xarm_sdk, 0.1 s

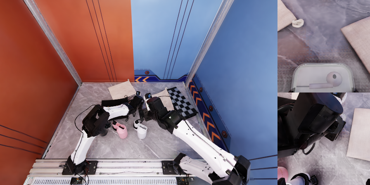R 282 -110 218, 63 32 -71, 38 -92 -9, 93. L 475 -54 26, 73 -19 -66, -25 -97 0, 57. Camera -55 -63 793, 65 0 -76, 0 -100 -1
right.set_servo_cartesian([281.6, -110.3, 218.1, -172.8, -44.6, 17.2])
right.set_gripper_position(844)
left.set_servo_cartesian([474.8, -53.5, 26.0, 179.8, -49.0, -14.5])
left.set_gripper_position(522)

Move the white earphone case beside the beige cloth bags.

right.set_servo_cartesian([280.8, -118.0, 209.3, -173.9, -42.1, 16.4])
right.set_gripper_position(848)
left.set_servo_cartesian([475.8, -52.3, 18.9, 180.4, -48.8, -15.5])
left.set_gripper_position(477)
